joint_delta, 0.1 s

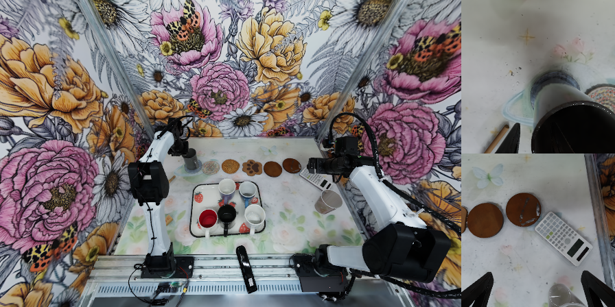R joints -10 81 70 -47 -3 -5, 356 -357 196, 54 -4 -84, -8 -100 0, 93. L joints 2 129 119 -63 -1 -5, 509 319 118, 30 3 -95, 12 -99 1, 31. Camera -65 58 794, 65 -1 -76, -1 -100 0

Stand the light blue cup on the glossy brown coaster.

L498503506488491500501
